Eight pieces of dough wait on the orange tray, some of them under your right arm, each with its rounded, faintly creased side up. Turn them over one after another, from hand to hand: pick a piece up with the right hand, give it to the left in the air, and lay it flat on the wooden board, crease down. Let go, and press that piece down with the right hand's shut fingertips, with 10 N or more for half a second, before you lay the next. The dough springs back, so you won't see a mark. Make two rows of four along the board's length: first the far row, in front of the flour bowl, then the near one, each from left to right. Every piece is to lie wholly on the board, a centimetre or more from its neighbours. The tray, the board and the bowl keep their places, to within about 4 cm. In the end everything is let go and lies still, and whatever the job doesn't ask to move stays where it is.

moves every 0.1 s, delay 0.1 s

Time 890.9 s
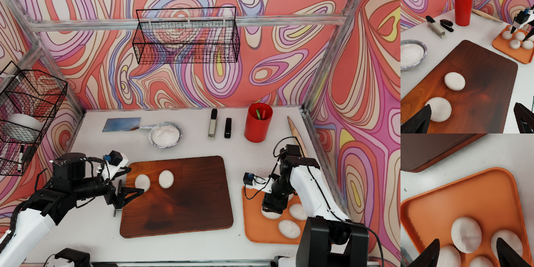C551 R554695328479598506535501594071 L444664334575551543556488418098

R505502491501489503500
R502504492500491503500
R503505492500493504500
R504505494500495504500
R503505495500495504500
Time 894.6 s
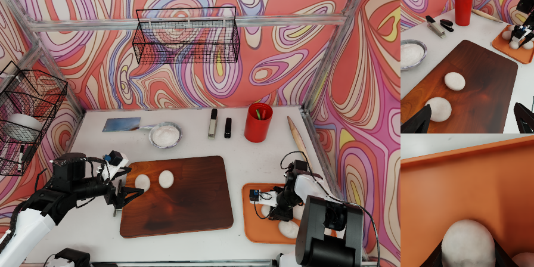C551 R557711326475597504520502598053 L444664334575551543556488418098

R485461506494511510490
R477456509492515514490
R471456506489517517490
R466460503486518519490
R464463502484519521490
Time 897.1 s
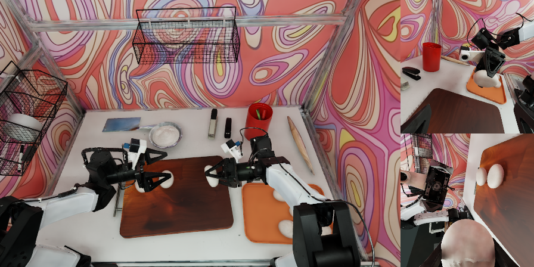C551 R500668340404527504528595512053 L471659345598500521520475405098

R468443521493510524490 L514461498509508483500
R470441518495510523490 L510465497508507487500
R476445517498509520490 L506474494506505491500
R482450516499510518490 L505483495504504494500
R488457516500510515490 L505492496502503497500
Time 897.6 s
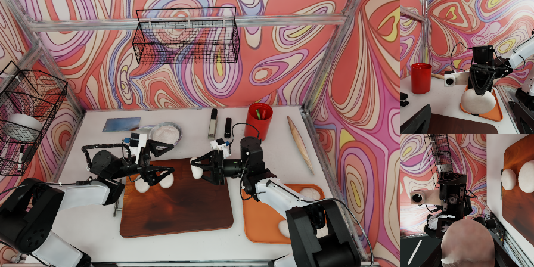C551 R488659343401509509508599490053 L475649346598484513510481402098

R491463513500509513490 L504496498
R492467512502508511490 L504497499
R494472511503508509490 L504497499
R496474510503508509490 L504497499
R496474509503508509490 L503498499
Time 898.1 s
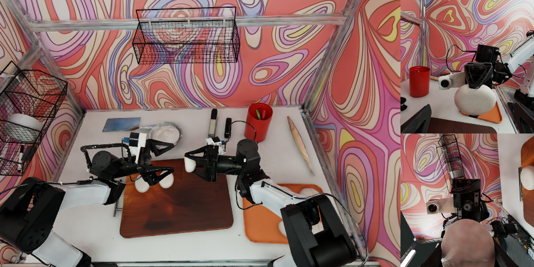C551 R483652344401500513497598479053 L475648345598482511508482402098

R496475509503508509490 L502499499
R497475509504507508490
R499477508506506507490
R502479508507506506490
R502480507509505505490
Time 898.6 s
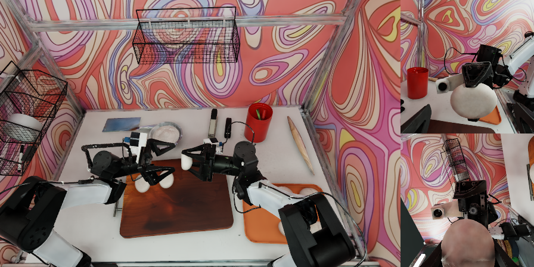C551 R481650345402497517492596473053 L476647345598482510507482402098

R502481506509505504490
R502482506510505504490
R502482506510505504490
R502484505509504503490
R502487503507502502490
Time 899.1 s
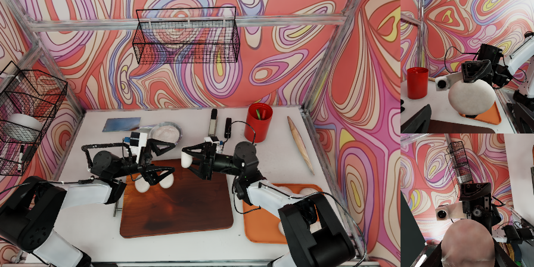C551 R481648346402494520489596475053 L476647345598482510507482402098

R501490501505501502490
R501492501504501501490
R500494501503500501490
R500496500
R500497500
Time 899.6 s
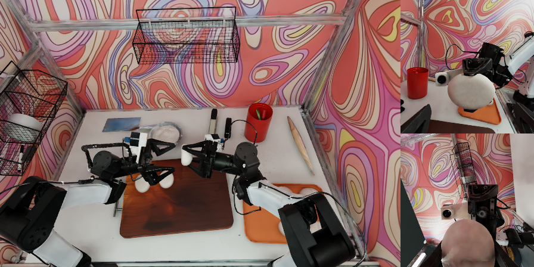C551 R482646347403491521487597479053 L476647345598482510507482402098

R500497500
R500498500
hold
hold
hold
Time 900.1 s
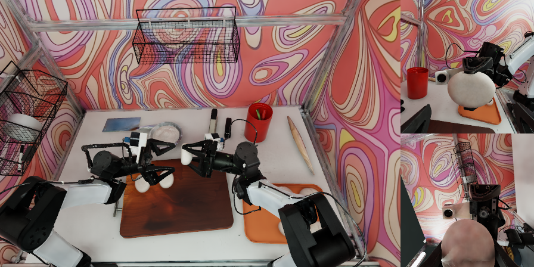C551 R482645347403491521487597480053 L476647345598482510507482402098

hold
L510499501
L519497502
L528495504
L530496507
L523498508499496500500
L516501509499495501500
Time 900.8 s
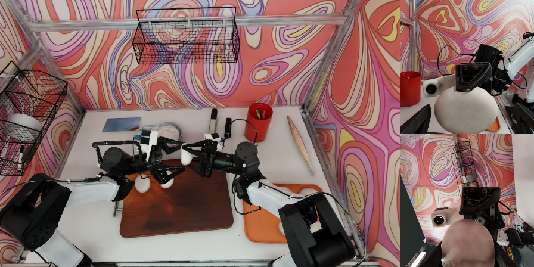C551 R482645346403491521487597480053 L485645344598481506503483402098

L507503509499495501500
L503502508499496501500
L500502506500496500460
L500502505500497500460
L499502504500497500460
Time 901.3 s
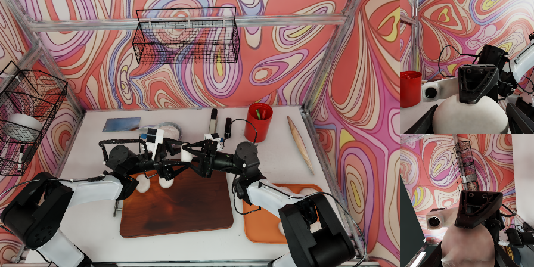C551 R482645346403491520487597480053 L488645346598482509505481402074

L499502502501499500460
L499502502501499500460
L498502502501499500460
R509501499500501498532 L497503502501498503490
R518502497500501496532 L497504502501498506490
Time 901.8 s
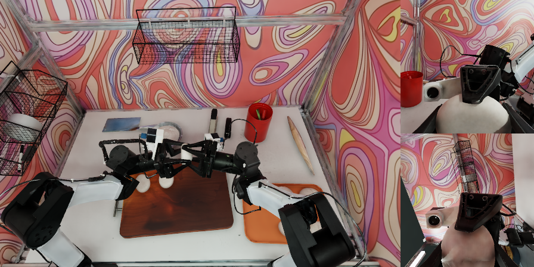C551 R482645346402491520487597481055 L488645346598482510506481402068

R526505495501501488527 L497509502501496514490
R529510492502500481500 L496506501503496518490
R530511491503500476500 L494512503503495522490
R529516490501498473500 L493519506502495524490
R527531489495497470500 L493528509501495525490
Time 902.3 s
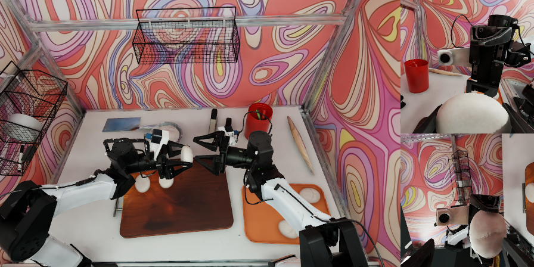C551 R492641348403503526501600491084 L488650347599500513513484402068

R528542488491497469500 L492533509500496526490
R529546485489496469460 L491532509501497526490
R531545485489497470460 L491530509501498525490
R531547486488497470460 L491531509500498525490
R530547486487497470460 L492534508499499526490
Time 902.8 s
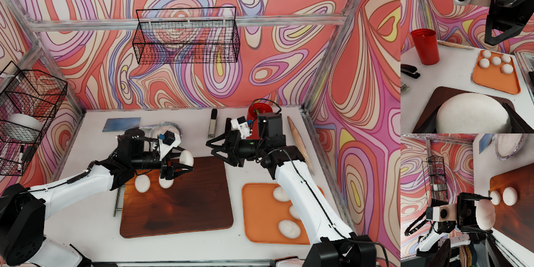C551 R503644349411535528535594496040 L487663351593532518522490403068

R530544487488496470465 L493537507498499526490
R530541488488496470488 L493536505498500526490
R531540490488496471500 L495534503497501525490
R530539491488496471500 L495532503497502525490
R529539492488496471500 L495531503497502524490
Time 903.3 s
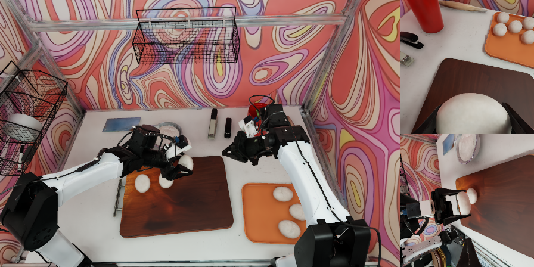C551 R514653351428565526566575494000 L485678355577562518527495404068

R529539493488496471500 L494531502496503524490
R527539494488495471500 L494531500496503525490
R526540495488495471500 L494531500495504525490
R521541495488494471500 L494531498495504525490
R518539495488494473500 L493529497495504524490
